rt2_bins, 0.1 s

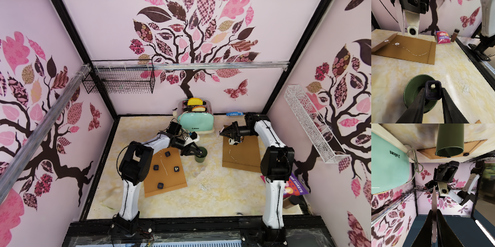R 455 -119 213, -4 98 -20, -100 -4 1, 9. L 384 11 120, -10 -91 -40, -98 3 17, 30. Camera -85 39 907, 65 5 -76, 8 -100 0

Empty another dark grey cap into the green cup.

0 128 128 128 128 128 128 255 127 128 127 128 133 141 202
